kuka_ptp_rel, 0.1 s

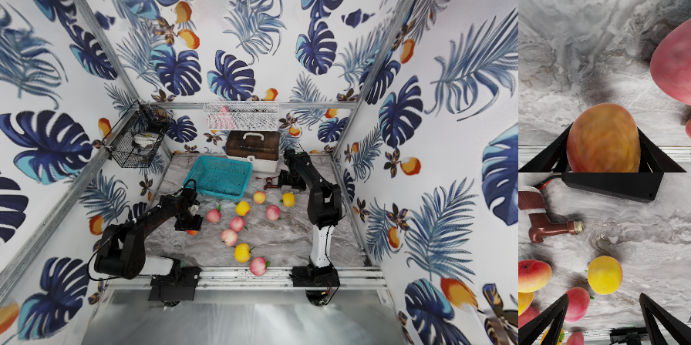R joints 12 116 103 -74 1 19, 390 -223 116, 2 0 -100, -13 -99 0, 93. L joints -10 81 46 -58 0 -10, 199 268 53, -6 1 -100, -1 -100 -1, 67. Camera -126 -63 895, 63 1 -78, 0 -100 0

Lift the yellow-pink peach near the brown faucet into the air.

R: PTP_REL {A1 -0.03, A2 -0.09, A3 -0.03, A4 -0.04, A5 -0.02, A6 -0.20}
L: PTP_REL {A1 0.36, A2 -2.05, A3 3.21, A4 1.98, A5 0.68, A6 4.04}
L: GRIP(27.2)
